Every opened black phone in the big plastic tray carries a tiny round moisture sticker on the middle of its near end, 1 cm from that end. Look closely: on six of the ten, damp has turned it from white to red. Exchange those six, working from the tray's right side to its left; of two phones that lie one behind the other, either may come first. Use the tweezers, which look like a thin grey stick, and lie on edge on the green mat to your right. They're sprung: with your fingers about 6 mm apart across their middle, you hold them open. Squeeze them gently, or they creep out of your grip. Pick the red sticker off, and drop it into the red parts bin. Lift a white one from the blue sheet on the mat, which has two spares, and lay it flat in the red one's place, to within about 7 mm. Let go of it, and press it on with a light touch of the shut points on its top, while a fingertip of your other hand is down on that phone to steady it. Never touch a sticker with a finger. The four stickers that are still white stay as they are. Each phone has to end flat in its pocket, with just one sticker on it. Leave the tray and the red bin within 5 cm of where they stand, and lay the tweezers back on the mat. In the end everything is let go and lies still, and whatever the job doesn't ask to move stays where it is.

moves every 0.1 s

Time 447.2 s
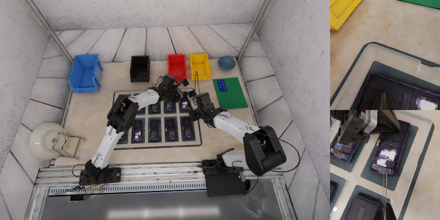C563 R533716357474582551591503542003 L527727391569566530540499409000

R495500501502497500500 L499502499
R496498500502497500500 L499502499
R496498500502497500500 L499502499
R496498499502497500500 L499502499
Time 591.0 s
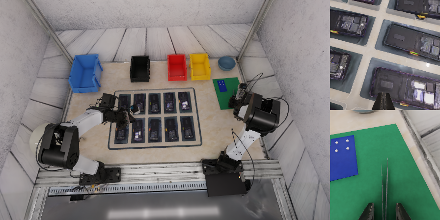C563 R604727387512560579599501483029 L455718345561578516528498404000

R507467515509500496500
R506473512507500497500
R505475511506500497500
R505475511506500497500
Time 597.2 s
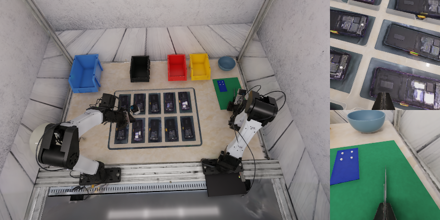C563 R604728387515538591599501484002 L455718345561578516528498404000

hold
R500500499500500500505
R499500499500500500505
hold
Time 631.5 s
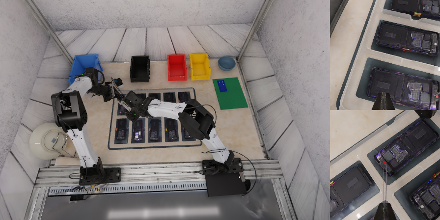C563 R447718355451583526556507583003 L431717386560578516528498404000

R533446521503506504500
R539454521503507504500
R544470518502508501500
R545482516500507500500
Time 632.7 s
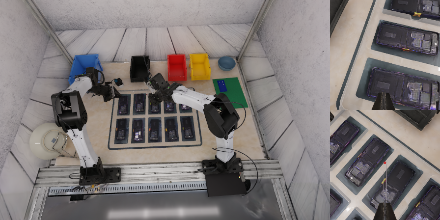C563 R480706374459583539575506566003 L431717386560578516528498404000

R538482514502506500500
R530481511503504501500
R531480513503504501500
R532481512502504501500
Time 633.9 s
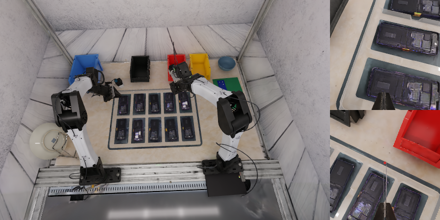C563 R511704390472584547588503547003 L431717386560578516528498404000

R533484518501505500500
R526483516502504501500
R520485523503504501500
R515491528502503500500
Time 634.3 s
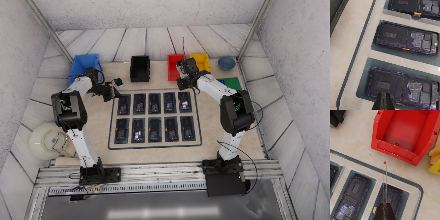C563 R520702396476583550592502539003 L431717386560578516528498404000

R514494534501504500500
R511502534500504500500
R507506527499503499500
R501506521499502499500
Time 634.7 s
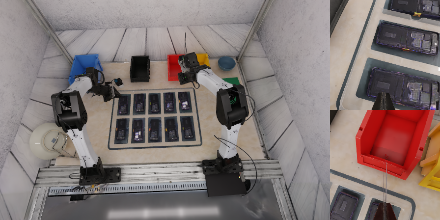C563 R523705407479583551594502535003 L431717386560578516528498404000

R498503517
R499499513
R500499509
R501500506
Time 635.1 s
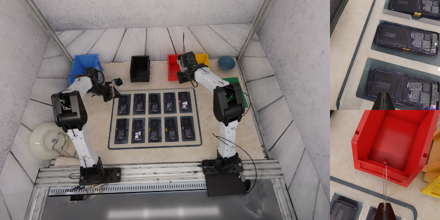C563 R522707410479584550594502535003 L431717386560578516528498404000

R501502506
R501503507
R501503508
R501504508
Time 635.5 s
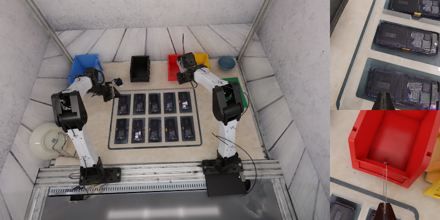C563 R522709410480585549594502535003 L431717386560578516528498404000

R501501508
R501499507
R502498505
R502497505
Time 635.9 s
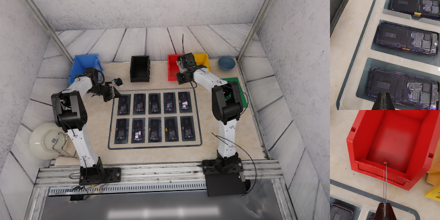C563 R521711411480584550594502535003 L431717386560578516528498404000

R502496505
R502497504
R501497503
R499497503
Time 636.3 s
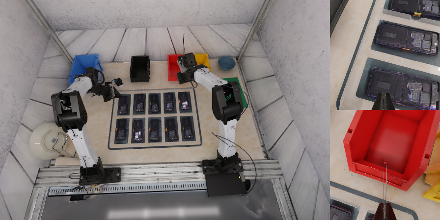C563 R522710411480584550594502534003 L431717386560578516528498404000

R499497502
R498497502
R499498501
R499498500
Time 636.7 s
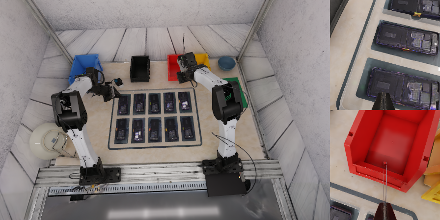C563 R522710412480584551594502534003 L431717386560578516528498404000

hold
hold
R500500500500500500496
hold
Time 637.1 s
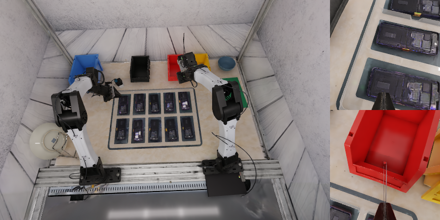C563 R522710412480584551594502534003 L431717386560578516528498404000

R500500500500500500505
R500500500500500500506
R500499500500500500505
R500498501
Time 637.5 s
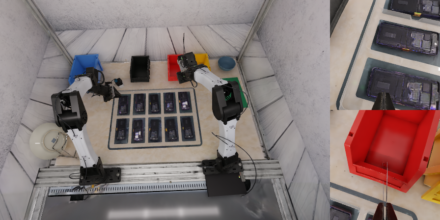C563 R522710412480584551594502534005 L431717386560578516528498404000

R499488504503500501500
R498478506505500502500
R498472493505501501500 L506503501
R499466479504502501500 L510505501
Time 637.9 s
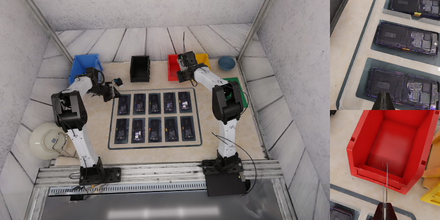C563 R522708412479583552594502534005 L431718386560578516528498404000

R499466475503503501500 L511505501
R507470467503505501500 L509507503
R512479461502507501500 L507508504
R517490456500509500500 L504510504
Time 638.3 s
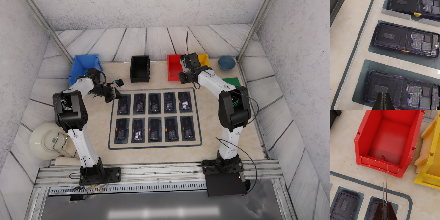C563 R525701403481582554595501531005 L433719385561578516528497404000

R527492468500510501500 L503512503
R534490481502511501500 L503513503
R542492489503511501500 L503515503
R535493493503510501500 L503513503
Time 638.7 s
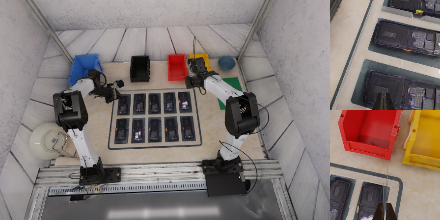C563 R535702397486583555597501522005 L433721386561578516528498404000

R536494495503509501500 L503513503
R536494497503509501500 L503512502
R542495497503509501500 L503513502
R534493497502507501500 L503512502
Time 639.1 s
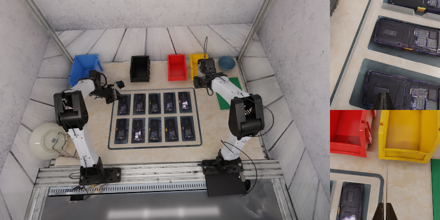C563 R547703398492582556599501512005 L433723386561578517528499404000

R533493497502507501500 L503512502
R532494497502506501500 L503512502
R538495496502507501500 L503512502
R531495496502505501500 L503511502
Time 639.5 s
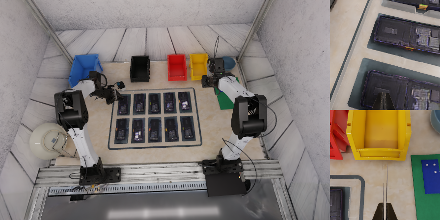C563 R560703399498583556600501503005 L433724386561578517528499404000

R531495496502505501500 L503510502
R530495496503505501500 L503510501
R536497497503506501500 L503510501
R529497496502505501500 L502510501
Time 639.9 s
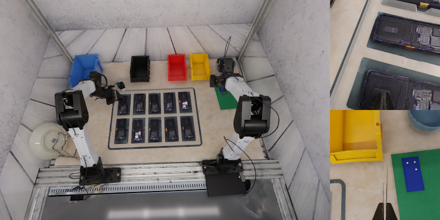C563 R571704399502582557600501495005 L433725386561578517528499404000

R529500497502505501500 L502510501
R528505498501504501500 L502510501
R532510499501505501500 L501510501
R525511498500504501500 L501510501
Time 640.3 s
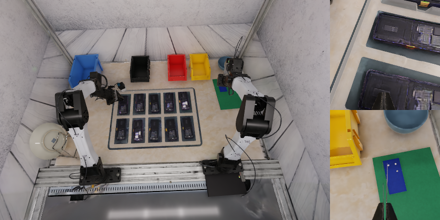C563 R582704400507581558599501487005 L433726386561578517528499404000

R517520498499503501500 L501509501
R509523497499502501500 L502508501
R508526497499502502500 L502507501
R507524497499502502500 L502507501
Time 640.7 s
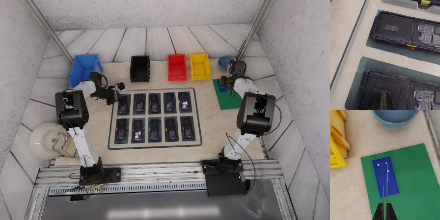C563 R587709400509581557599500484005 L433726386561578517528499404000

R506517498 L501507501
R502514498 L501504501
R499514497 L501503501
R498516496 L501503500
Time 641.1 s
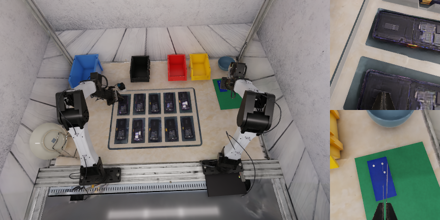C563 R589712401510581558598501483005 L433727386561578516528498404000

R498517496 L501503500
R498516496 L501503500
R498516496 L501503500
R498513495 L501502500
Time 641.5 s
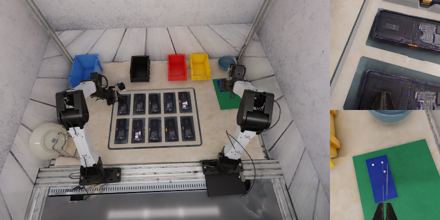C563 R589715401510581558598501483005 L433727386561578517529498404000

R498511495 L501502500
R498508495 L501502500
R498507496 L501502500
R498508495 L501502499
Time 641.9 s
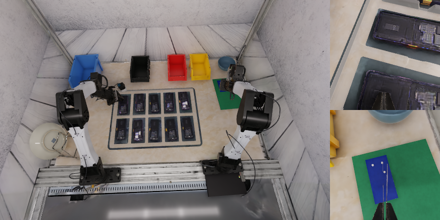C563 R589716401510581558598501483005 L433727386561578517528498404000

R498508494 L500502499
R498508495 L500502499
R498505497 L500502499
L499502499
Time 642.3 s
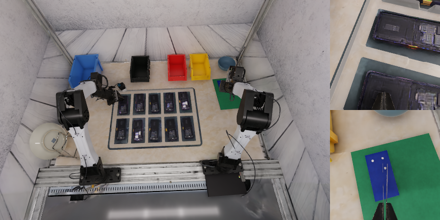C563 R588718399508582557599502483005 L433727386561578517528498404000

L499502499
L499502499
L499502499
L499502499
L499502499
R500503498 L499502499
R500505497499500500500 L499502499
R499507496498500500500 L499502499
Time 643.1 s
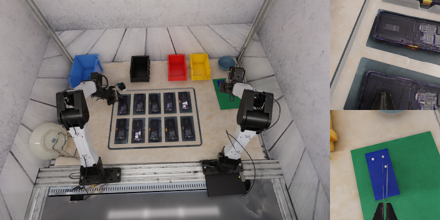C563 R588719399508582557599502483005 L433727386561578517528498404000

R499507496498500501500 L499502499
R499508496497500501500 L499502499
R500507496 L499502499
R500505498 L499502499
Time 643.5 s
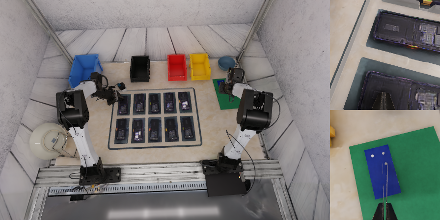C563 R588720398508583556599502483005 L433727386561578517528498404000

R500502498 L500502499
R500502498
R500502498 L499502499
R500502498 L499502499
R500502498 L499502499
R500502498 L499502499
R500502498 L499502499
hold
L499502499
L499502499
L499502499
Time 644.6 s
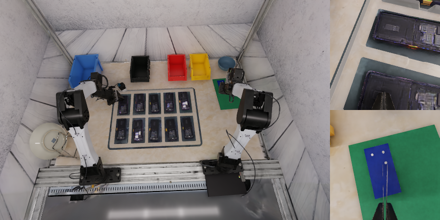C563 R588721398507583555599502483005 L433727386561578517528498404000

L499502499
hold
L499502499
L499502499
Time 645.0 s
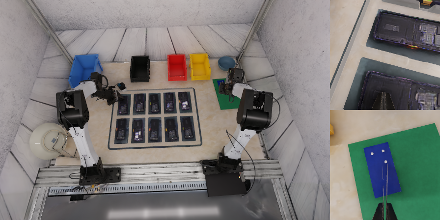C563 R588721397507583555599502483005 L433727386561578517528498404000

R500499501500500500495 L499502499
R500499501501500500495 L499502499
R500499501501500500504 L499502499
L499502499
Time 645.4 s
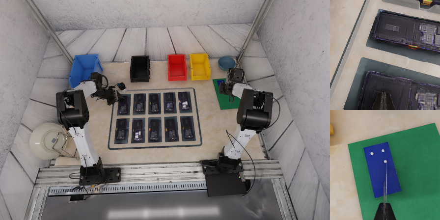C563 R588721397507584554599502483003 L433727386561578517528498404000

L499502499
L499502499
L499502499
L499502499
L499502499
L499502499
L499502499
L499502499
L499502499
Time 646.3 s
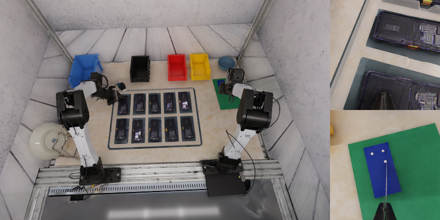C563 R588721397507583555599502483003 L433727386561578517528498404000

L499502499
L499502499
L499502499
L499502499
R501494503502500500500 L499502499
R502489506504500499500 L499502499
R502481510506500499500 L499502499
R503473513508500498500 L499502499
R493460509507500498500 L499502499
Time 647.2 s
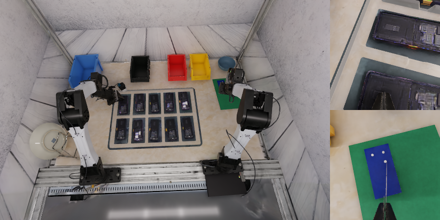C563 R588721398507583556599503483003 L433727386561578517528498404000

R484446506507500498500 L499502499
R472446501507497498500 L499502499
R461454496505494498500 L499502499
R457470489502492499500 L499502499
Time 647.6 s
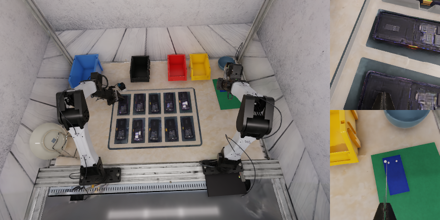C563 R579708398504579562599503489003 L433727386561578517528498404000

R469485487499495499500 L499502499
R470493483498495499500 L499502499
R467493483499494499500 L499502499
R460491481500491498500 L499502499
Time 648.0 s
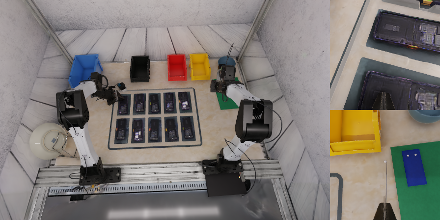C563 R568708394498580560600504498003 L433727386561578517528498404000

R468488487501493498500 L499502499
R469488488502493498500 L499502499
R468489487502493498500 L499502499
R460491484501491499500 L499502499
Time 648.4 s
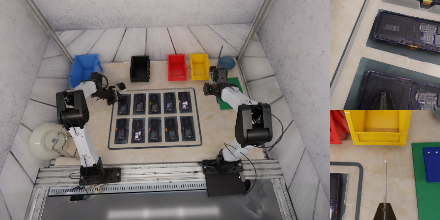C563 R557707389493580559600503508003 L433727386561578517528498404000

R469489488502493499500 L499502499
R470488489502494499500 L499502499
R468490487501493499500 L499502499
R460490485501491499500 L499502499
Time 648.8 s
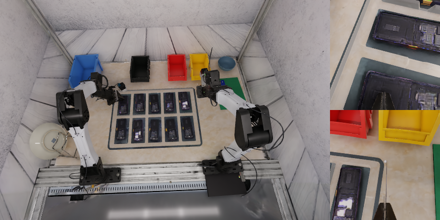C563 R548706386488580559599503516003 L433727386561578517528498404000

R468491487501493499500 L499502499
R470491487501494499500 L499502499
R469491487501494498500 L499502499
R461490484501492498500 L499502499
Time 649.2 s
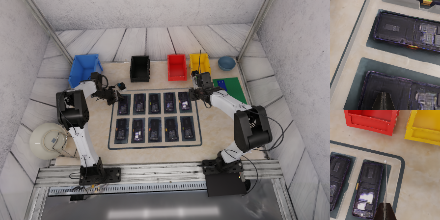C563 R536706382482580557596503527003 L433727386561578517528498404000

R470490487501493499500 L499502499
R471489489502494499500 L499502499
R469488490502494499500 L499502499
R461487489502492499500 L499502499
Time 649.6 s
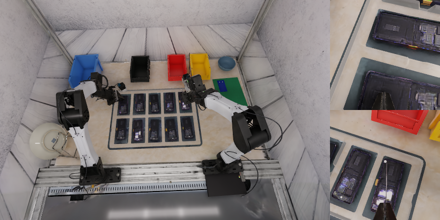C563 R524707376476581553593503538003 L433727386561578517528498404000

R467487492502493500500 L499502499
R468486495503494500500 L499502499
R466488495502493500500 L499502499
R458490492501491499500 L499502499
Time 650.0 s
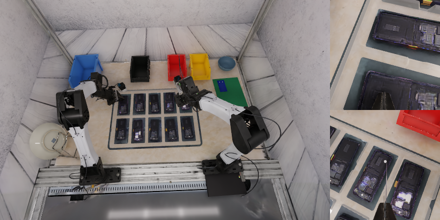C563 R515705373471581552589503545003 L433727386561578517528498404000

R465492494501493499500 L499502499
R467493494501494499500 L499502499
R466494494501493499500 L499502499
R457492492501491499500 L499502499
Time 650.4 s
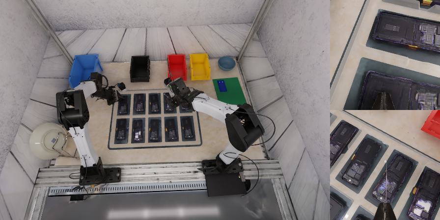C563 R502705370465581548583503556003 L433727386561578517528498404000

R465492494501493499500 L499502499
R466492494501493499500 L499502499
R465493494501493499500 L499502499
R457493491501491499500 L499502499
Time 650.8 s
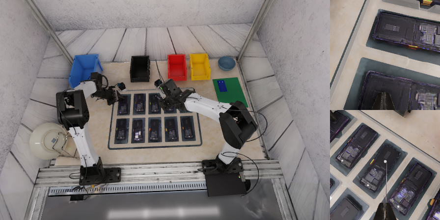C563 R491704367461581544578503563003 L433727386561578517528498404000

R465493492501492499500 L499502499
R465494492501492499500 L499502499
R464494493501492499500 L499502499
R455493491501490499500 L499502499
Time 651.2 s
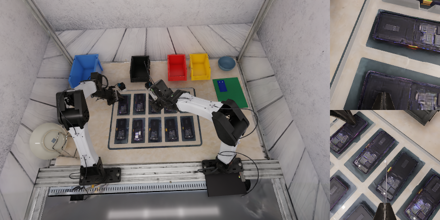C563 R480704364458581541572503569003 L433727386561578517528498404000

R464494491501491499500 L499502499
R464494490500490499500 L499502499
R463495490500490498500 L499502499
R455495490500488498500 L499502499
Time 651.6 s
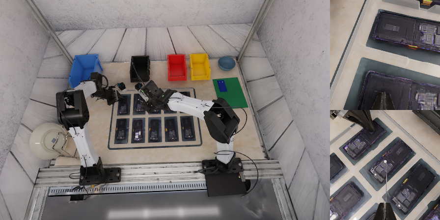C563 R468703362454581537565502576003 L433727386561578517528498404000

R463497488500490499500 L499502499
R465501487500490499500 L499502499
R465505488500490498500 L499502499
R457506489500488499500 L499502499
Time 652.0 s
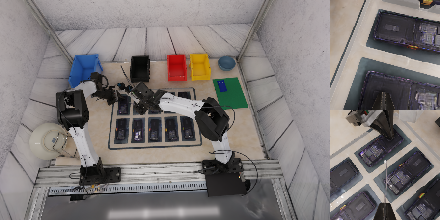C563 R459704360452581533559502581003 L433727386561578517528498404000

R466505489500490499500 L499502499
R475510489500493499500 L499502499
R482513492500495499500 L499502499
R481514494501496500500 L499502499
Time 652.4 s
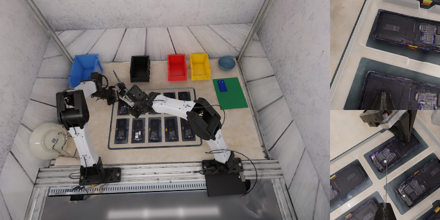C563 R451710357451582528553502585003 L433727386561578517528498404000

R480512495501496500500 L499502499
R481504496502497502500 L499502499
R484500498502498503500 L499502499
R486499499503498503500 L499502499
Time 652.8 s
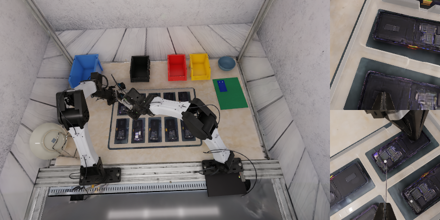C563 R449714356451583527551502586003 L433727386561578517528498404000

R488502499502498502500 L499502499
R490506498 L499502499
R492509497 L499502499
R492509496 L499502499
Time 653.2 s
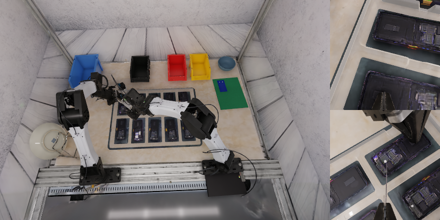C563 R448715357450582528551502586003 L433727386561578517528498404000

R493507496 L499502499
R494507495 L499502499
R494506495 L499502499
R495505495 L499502499
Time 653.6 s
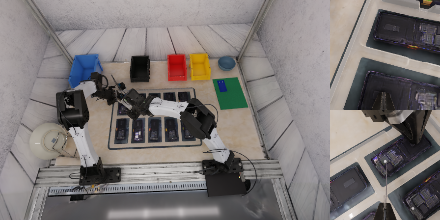C563 R447716357449582528551502586003 L433727386561578517528498404000

R495505495 L499502499
R495504495 L499502499
R495504495 L499502499
R497502496 L499502499
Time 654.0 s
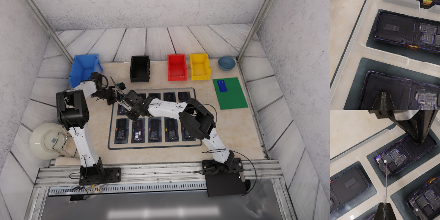C563 R447717356450582527550502586003 L433727386561578517528498404000

R498499499 L499502499
R499498501 L499502499
R500498502 L499502499
R500498502 L499502499
R500498502 L499502499
R500498502 L499502499
R500498502 L499502499
R500498502 L499502499
R500498502 L499502499
R500498502 L499502499
R501501500 L499502499
R502503499500500499500
R504506498 L499502499
R506509497499499498500 L499502499
R506511496499499497500 L499502499
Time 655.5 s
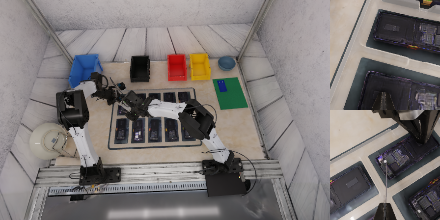C563 R446718356449582527549502587003 L433727386561578517528498404000

R506510496499499497500 L499502499
R505509496498500497500 L499502499
R506509496498500497500 L499502499
R506509496498500497500 L499502499
R506508497 L499502499
R506509496498500498500 L499502499
R506508496 L499502499
